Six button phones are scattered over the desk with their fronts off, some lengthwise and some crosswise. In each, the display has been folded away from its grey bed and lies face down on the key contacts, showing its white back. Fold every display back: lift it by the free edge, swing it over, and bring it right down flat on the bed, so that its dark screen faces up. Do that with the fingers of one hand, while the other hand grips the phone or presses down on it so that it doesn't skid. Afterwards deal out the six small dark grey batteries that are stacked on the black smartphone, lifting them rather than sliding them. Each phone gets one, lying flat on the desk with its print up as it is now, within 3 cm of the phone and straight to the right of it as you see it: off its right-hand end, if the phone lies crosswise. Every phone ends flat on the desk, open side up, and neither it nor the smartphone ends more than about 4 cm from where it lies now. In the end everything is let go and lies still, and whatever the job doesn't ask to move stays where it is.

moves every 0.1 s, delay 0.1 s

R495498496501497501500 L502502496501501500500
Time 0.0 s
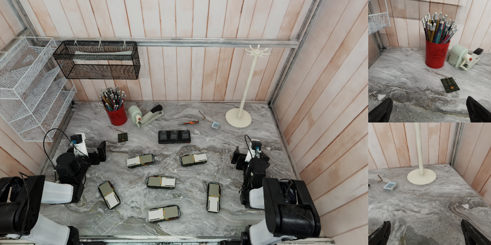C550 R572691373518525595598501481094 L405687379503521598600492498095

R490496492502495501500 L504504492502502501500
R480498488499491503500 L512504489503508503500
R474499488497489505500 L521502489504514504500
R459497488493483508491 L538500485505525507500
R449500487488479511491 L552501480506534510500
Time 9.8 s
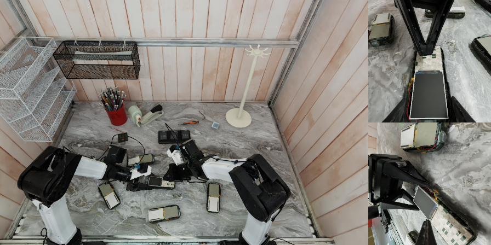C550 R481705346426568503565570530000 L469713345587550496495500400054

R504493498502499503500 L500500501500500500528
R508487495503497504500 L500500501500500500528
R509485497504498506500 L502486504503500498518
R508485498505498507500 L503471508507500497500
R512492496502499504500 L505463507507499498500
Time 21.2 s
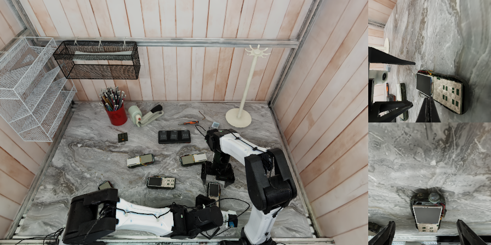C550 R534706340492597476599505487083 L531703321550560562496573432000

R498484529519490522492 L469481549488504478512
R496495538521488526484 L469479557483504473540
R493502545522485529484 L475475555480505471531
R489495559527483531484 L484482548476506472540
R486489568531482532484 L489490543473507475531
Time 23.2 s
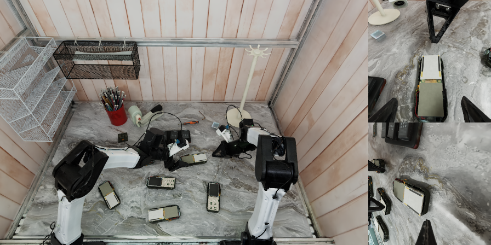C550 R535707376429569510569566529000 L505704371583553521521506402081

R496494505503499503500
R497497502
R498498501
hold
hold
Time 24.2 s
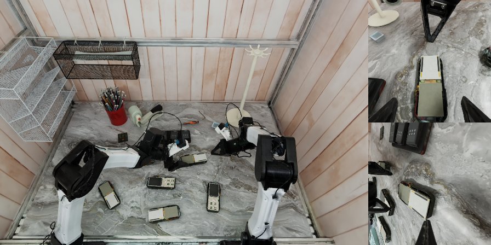C550 R534706377427567510566568531000 L505704371583552520519506402081

R494518500492500500500 L500521500495500503500
R494517500492500500500 L501520501495500503500
R494514499492501500500 L501516501495500503500
R495510499492502500500 L501511501496500502492
R496507498493502500500 L501507500497500502492
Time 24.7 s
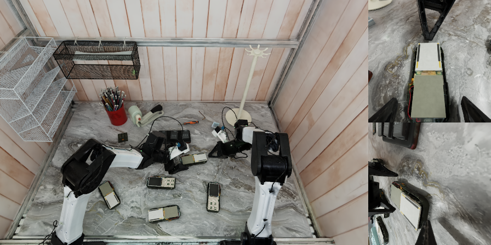C550 R531712377426567504566570528000 L504712371581556517519502402080

R498504499495502500500 L501504500498500501491
R500502498496502500500
R500500498496502500500
R501500499496502500500
R501500499497502500500
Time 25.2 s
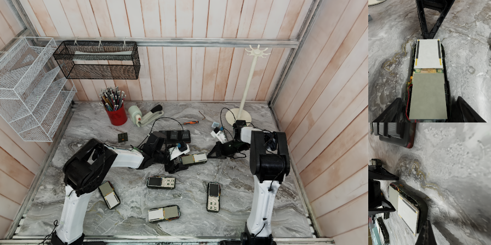C550 R530714377426567503566571526000 L504714371580557516519501402070

R501500498497501500500
R500501498497501500500
R500501498 L499501498
L500501498
hold
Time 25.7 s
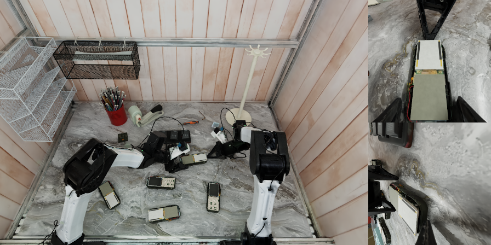C550 R530714377426567502566572523000 L505714371580557516519501402070

hold
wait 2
R498500500499500500500 L500500500500500500492
R495500499 L500500499500500500492
R493500498497500500500 L500500500500500500484
R491501498497500500500 L500500500500500500484
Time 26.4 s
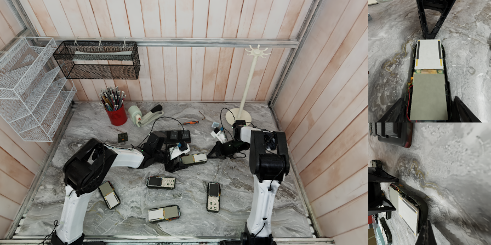C550 R530714376426567501566572522000 L505714371580558516519500402060

R492501498497500500500 L500500500500500500486
R491501498497500500500 L500500499500500500489
R490490499500499500500 L500500499500500500492
R490480501503499500500 L500500499500500500492
R489477500504498500500
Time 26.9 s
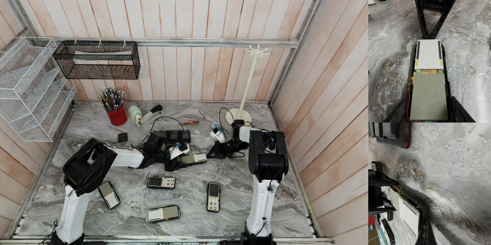C550 R529714377426568501567572519000 L504714371580558516519500402054

R488474499504498501500
R486470498504498502500
R484467498503498503500
R481470495503498503500
R482475493503499502500
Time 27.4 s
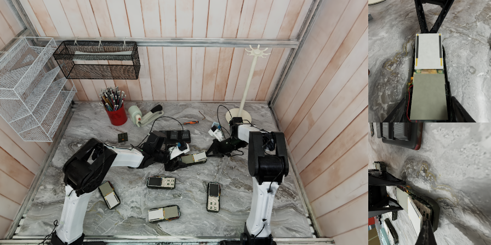C550 R526709376427568500567572520000 L504714371580557516519500402054

R481478493503500501500
R479481493
R475485494511501502500
R473489495519501503500
R475498497512502502500
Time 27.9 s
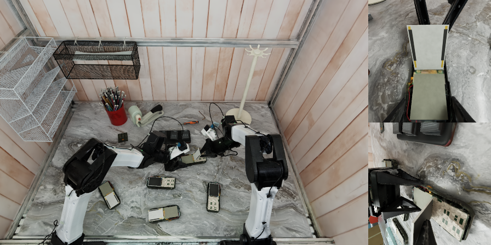C550 R517705372426567500566572522000 L504714371580557516519500402054

R476505506504502501500
R479509514499502500500
R483515513496502499500
R490516511496502499500
R496514508498502499500
